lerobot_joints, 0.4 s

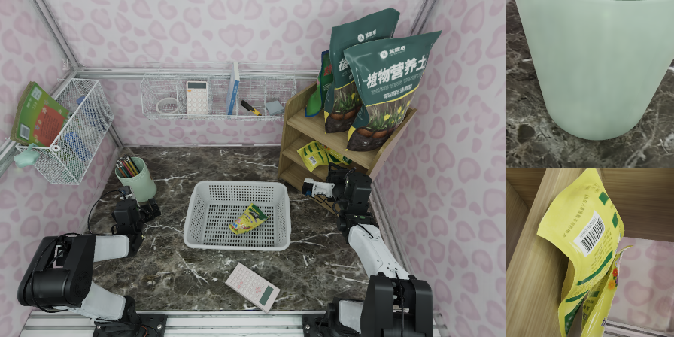R joints -6 72 41 14 -11 -93, 411 -315 220, 95 9 -30, 30 2 95, 50. L joints 3 89 24 36 -15 -11, 379 365 70, 83 29 -47, 35 -93 5, 94. Camera -116 -57 883, 63 0 -77, 0 -100 0
{"right_j1.pos": -6.4, "right_j2.pos": 72.1, "right_j3.pos": 40.6, "right_j4.pos": 14.3, "right_j5.pos": -11.1, "right_j6.pos": -92.7, "right_grip.pos": 53, "left_j1.pos": 3.0, "left_j2.pos": 88.8, "left_j3.pos": 24.2, "left_j4.pos": 36.3, "left_j5.pos": -14.7, "left_j6.pos": -10.6, "left_grip.pos": 100}

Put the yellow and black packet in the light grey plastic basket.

{"right_j1.pos": -6.6, "right_j2.pos": 71.7, "right_j3.pos": 40.4, "right_j4.pos": 15.3, "right_j5.pos": -11.9, "right_j6.pos": -93.3, "right_grip.pos": 53, "left_j1.pos": 3.0, "left_j2.pos": 88.8, "left_j3.pos": 24.2, "left_j4.pos": 36.3, "left_j5.pos": -14.7, "left_j6.pos": -10.6, "left_grip.pos": 99}
